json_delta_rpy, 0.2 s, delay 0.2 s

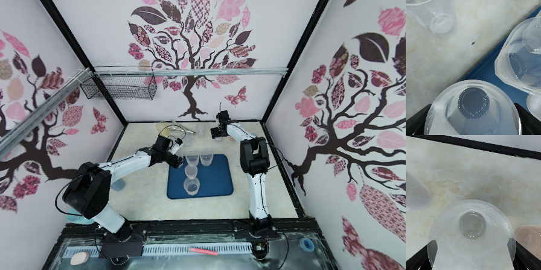R 553 -187 76, 51 10 -85, 20 -98 0, 89. L 367 94 81, 43 -37 -83, -66 -75 0, 89. Camera -61 -59 800, 64 -1 -77, -2 -100 0

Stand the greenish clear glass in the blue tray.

{"right": {"position": {"x": 1.1, "y": 0.5, "z": -0.7}, "rotation": {"roll": 0.0, "pitch": -0.4, "yaw": 0.0}, "grip": 1.00}, "left": {"position": {"x": -6.9, "y": 6.7, "z": 13.0}, "grip": 1.00}}
